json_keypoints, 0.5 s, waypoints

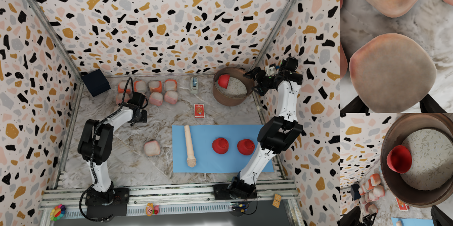R 496 -419 234, 60 41 -69, -38 -61 -70, 93. L 410 173 31, 33 0 -94, -1 -100 0, 61. Camera -89 21 978, 49 -3 -87, -4 -100 1
{"right": {"points": [423.7, -468.0, 316.1, 517.1, -384.3, 272.9, 474.3, -452.9, 194.4]}, "left": {"points": [370.4, 173.0, 144.8, 409.7, 132.4, 31.3, 410.5, 213.8, 31.7]}}

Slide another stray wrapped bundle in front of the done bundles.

{"right": {"points": [473.4, -470.9, 284.1, 569.0, -380.8, 264.2, 530.4, -432.7, 170.4]}, "left": {"points": [379.3, 173.9, 141.9, 418.8, 134.0, 28.5, 419.4, 214.4, 29.0]}}
